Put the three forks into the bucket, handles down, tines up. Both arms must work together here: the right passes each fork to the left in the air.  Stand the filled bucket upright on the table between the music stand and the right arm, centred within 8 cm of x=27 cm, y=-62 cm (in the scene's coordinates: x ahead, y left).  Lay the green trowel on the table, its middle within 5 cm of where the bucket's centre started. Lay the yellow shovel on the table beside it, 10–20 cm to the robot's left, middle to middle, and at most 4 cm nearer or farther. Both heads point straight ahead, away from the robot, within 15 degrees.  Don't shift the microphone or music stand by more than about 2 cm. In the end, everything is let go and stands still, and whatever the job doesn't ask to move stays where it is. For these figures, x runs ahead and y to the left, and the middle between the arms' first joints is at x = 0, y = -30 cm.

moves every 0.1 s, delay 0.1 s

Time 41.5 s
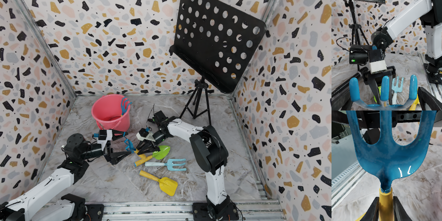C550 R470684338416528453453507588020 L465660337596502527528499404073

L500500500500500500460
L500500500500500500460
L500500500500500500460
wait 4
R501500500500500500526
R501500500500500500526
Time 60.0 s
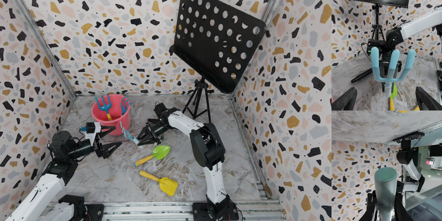C550 R470679349417531454548499412022 L454653342589506546546494412084

R500503500 L502496495506503500500
R500503500 L501497496505502500500
R500503500 L501497496504502500500
R500503500 L501498496503502500500
R500503500 L501498497
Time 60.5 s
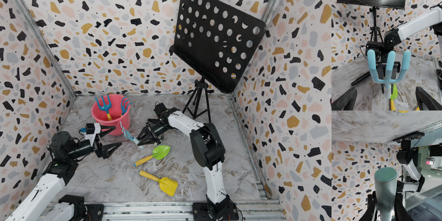C550 R470679349417531454548499412022 L454652341590504544545497411084

R500503500 L500499498
R500503500
R500503500
R500503500
R500502500
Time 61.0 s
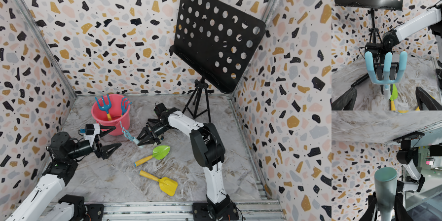C550 R470680349417531454548499412022 L454652341590503544544498410084

R500502500
R500502500
R500502500
hold
L508497504500500500507
L514495507500499499507
L517492509
L515487511502498499500
L511484512503496498500
L506483510503496498500
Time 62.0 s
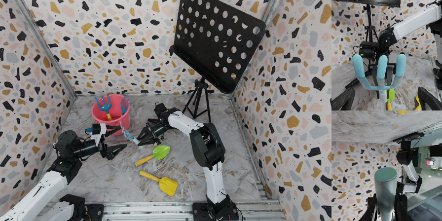C550 R470680349417531454548499412022 L460653342591505542542497409091

L505484509503497498500
L506486509503497498500
L509487509502498498500
L510487508502498498500
L508486508502498498500
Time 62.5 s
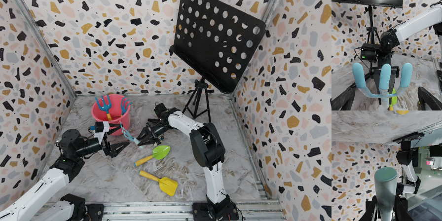C550 R470680349417531454548499412022 L463653344590505543543497410091

L505486507503498498500
L502487506503498498500
L502487505502498498500
L502487504
L502488504
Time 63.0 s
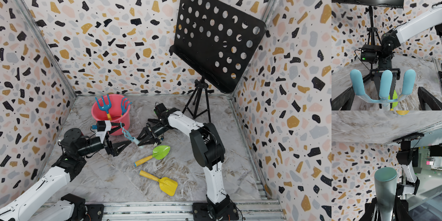C550 R470680349417531454548498412022 L463652345590504544544498410091

L501490503
L500495502
L500498501
hold
hold
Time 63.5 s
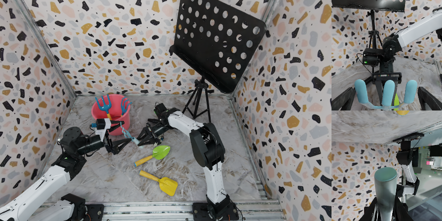C550 R470680349417531454548498412022 L464649346589503545545498411091

hold
hold
L500500499501501500460
L500500499501501500460
L500500499500500500460
L501500499500500500460
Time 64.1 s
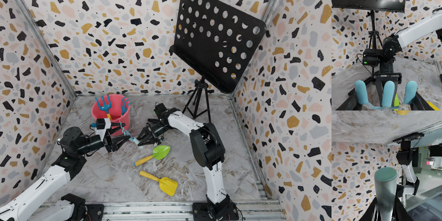C550 R470680349417531454548498412022 L464649346589502545545498411063

L500500500500500500460
L500500499500500500460
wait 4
R500500500500500500529
R500500500500500500529
R500500500500500500525
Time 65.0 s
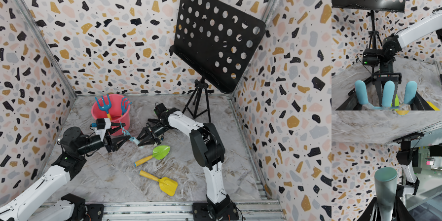C550 R470680349417531454548498412049 L464649345590502544544498410063

hold
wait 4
R510496504501500500500
R520493508502500500500
R530489509506501500500 L496494509499497501490
R536485508510502500500 L493486518499493501490
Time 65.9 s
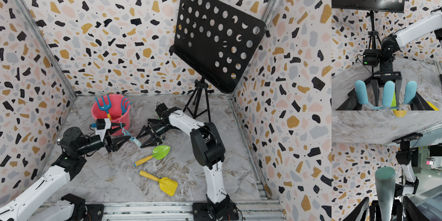C550 R474679351416532455547499412050 L464649345589503545545498411063

R539484500514502499500 L489477527499490502490
R540479494519502499500 L486473533498487502490
R542475489524502498500 L483476536497485503490
R543474488526502498500 L482480537496484503490
R543478489527503496500 L480483539495483504490
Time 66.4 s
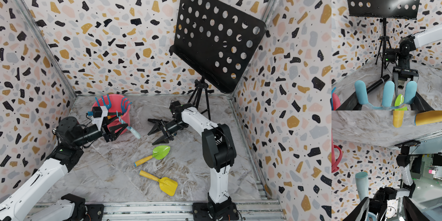C550 R489674351415540466542515411050 L460637356582504557557498418063

R543482490527503495500 L479485541495482504490
R543485490527503493500 L477486542495481504490
R542485490528503493500 L476487542495481504490
R543486489528503491500 L474489542495480504490
R543486489528504490500 L473490542496480504490
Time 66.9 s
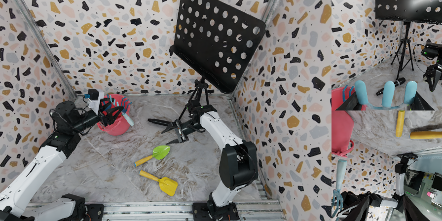C550 R506667347416552486538539416050 L452630371568509573573496432063

R543487490527504489500 L471492542496479504490
R543488489527504488500 L470493542496479504490
R544489489526503486500 L468495542496478504490
R544489489526503485500 L467497542496478504490
R544490489525503483500 L466500542496477504490
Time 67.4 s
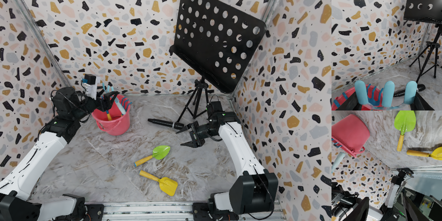C550 R522660343423562511537559428050 L443626386547516587588496453063

R543491488524503482500 L465503541496477504490
R542492487523503480500 L467508539495479504490
R542492487523504480500 L468512537495480504490
R542492487522504479500 L474520533494484504490
R542493487521504478500 L479526529493486503490
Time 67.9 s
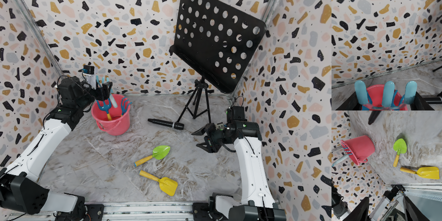C550 R538655339438569536544569443050 L433629400524523594597499475063

R541493488519504476500 L485533525492490503490
R541493488518504475500 L490536523491493503490
R540492489517504474500 L494538522491496502490
R540491489517505473500 L496540521490498502490
R539489489516505472500 L498541521490498501490
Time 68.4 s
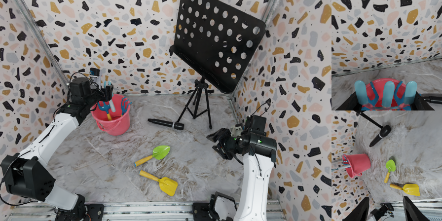C550 R553653334460573555556567451050 L430645407516536592598500482063

R540489489516505472500 L498541520490499501490
R540489489514506471500 L499541520490499501490
R539490489512506471500 L499541520490499501490
R537491490510506470500 L499540520490499501490
R538491491510507469500 L499540519490499501490
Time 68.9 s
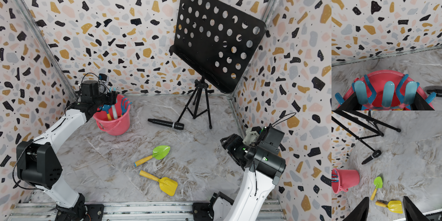C550 R566650329489571569569556454050 L431662413515550585598500483063

R539491492508508469500 L498536517491499501490
R540490492507509468500 L498533516492499501490
R540488492506510468500 L497527514494499501490
R541487491505511467500 L497522513495499501490
R540486491504512468500 L497518510496499501490
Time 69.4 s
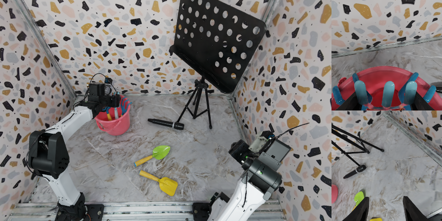C550 R577650324518567572577536447050 L432674417514559580598500483063

R539485491504512469500 L497514509497499501490
R531485494503509475500 L496511507
R529484494503510477500 L496510507498499500490
R527483494503510478500 L496510507
R523485495503509481500 L496509507498499500490
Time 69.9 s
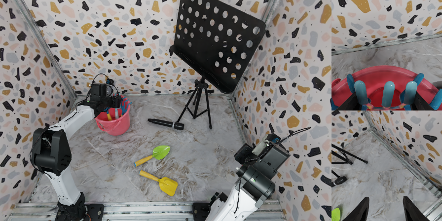C550 R586650322541560569577518439050 L432677418513561578598501483063

R521484495503508481500 L496508506
R520483496503507482500 L496506506
R518484495503507483500 L496505505
R518483495503507484500 L496506505
R517483496503507484500 L496506505
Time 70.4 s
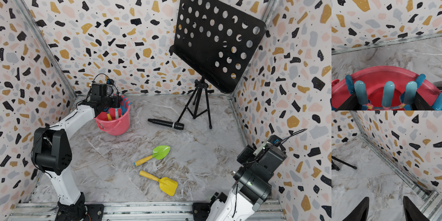C550 R590650320552556565575508434050 L432677419513561578599501483063

R514483497503506486500 L497505504
R513483497503505487500 L499504503
R513482496504506487500
R512483496504505489500
R509483497504504490500
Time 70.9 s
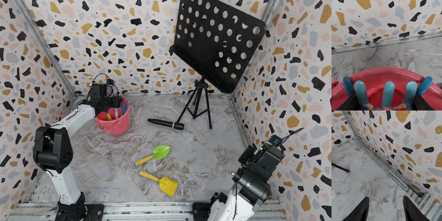C550 R593650319558553562572501431050 L431679420513562577599500484063

R508483498505503491500
R507484498505503492500
R506484498505503492500
R505484499504502492500
R505486499504502493500
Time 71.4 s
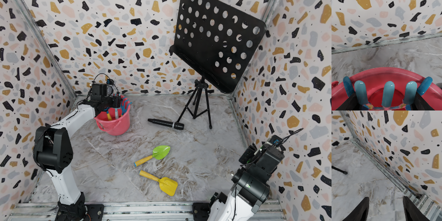C550 R594648319561550562571500430050 L431679420513562577599500484063

R504491500503501496500
R502495500
hold
hold
hold
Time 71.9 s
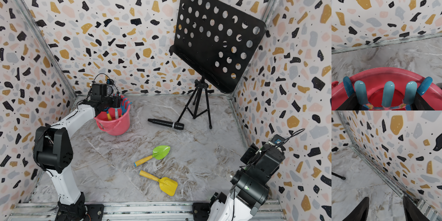C550 R595646319564545562571498429050 L431679420513562577599500484063

hold
hold
hold
hold
hold
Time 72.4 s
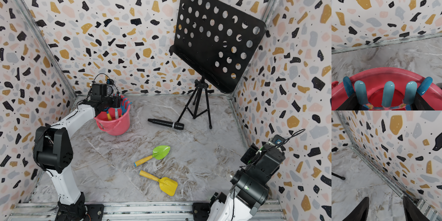C550 R595646319564545562570498429050 L431679420513562577599500484063

L500499500500500500514
L500499500500500500514
L500499500500500500513
hold
L500502499
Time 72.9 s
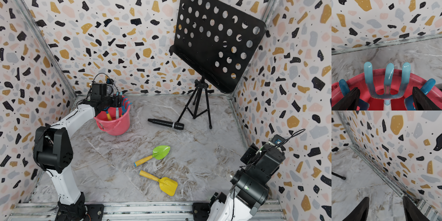C550 R595646319563545563571499429050 L431678420513561578599500484075

L500502499
L500502499
L500502499
L499493492
L498483486
L496474479499499499500
L496464474499498498500
L495458471498495494500
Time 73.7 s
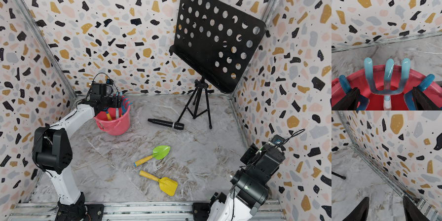C550 R595646319563546562571499429050 L431676417513563576599500484075

L495460471497493492500
L495469471494490488500
L495477470492487485500
L495483469490485483500
L495484469489483482500
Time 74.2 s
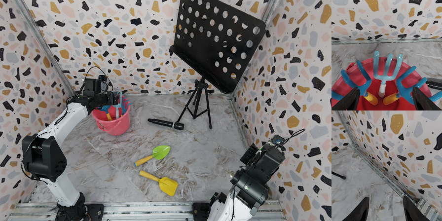C550 R595646319563546562571499429050 L429666409513566574599485496075

L495485469489482481500
L495485469490481481500
L495487468490480481500
L495488468490480481500
L495490469490479482500
